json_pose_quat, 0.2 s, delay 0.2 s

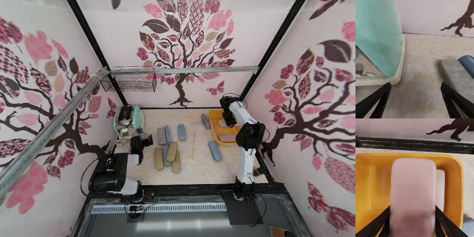R 443 -365 136, 2 -42 -91, -100 -3 0, 69. L 375 317 71, 90 1 -43, 3 -100 4, 94. Camera -57 60 801, 64 -1 -77, -2 -100 -1
{"right": {"position": [0.443, -0.365, 0.136], "rotation": [0.149, 0.701, -0.679, 0.156], "gripper": 0.069}, "left": {"position": [0.375, 0.317, 0.071], "rotation": [0.007, 0.846, 0.024, 0.532], "gripper": 0.094}}

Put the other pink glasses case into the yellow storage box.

{"right": {"position": [0.441, -0.363, 0.070], "rotation": [0.146, 0.707, -0.675, 0.154], "gripper": 0.028}}
